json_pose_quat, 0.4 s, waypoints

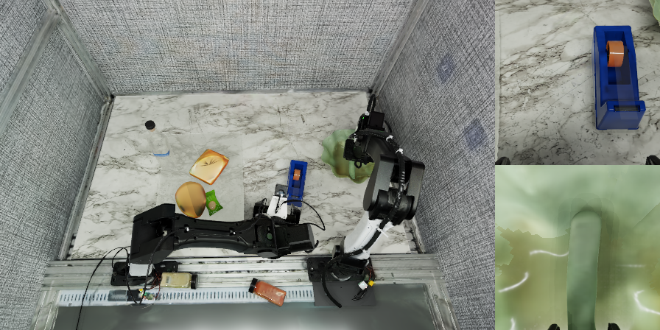R 388 -411 53, 37 -9 -92, -22 -97 0, 28. L 164 -109 139, 82 -16 -55, -20 -98 -1, 83. Camera -167 -19 965, 50 0 -87, -2 -100 -1
{"right": {"position": [0.388, -0.411, 0.053], "rotation": [0.022, 0.975, -0.110, 0.193], "gripper": 0.028}, "left": {"position": [0.164, -0.109, 0.139], "rotation": [0.045, 0.877, -0.091, 0.470], "gripper": 0.083}}

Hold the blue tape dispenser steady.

{"right": {"position": [0.379, -0.395, 0.101], "rotation": [0.021, 0.979, -0.112, 0.168], "gripper": 0.044}, "left": {"position": [0.197, -0.176, 0.095], "rotation": [0.045, 0.877, -0.090, 0.469], "gripper": 0.084}}
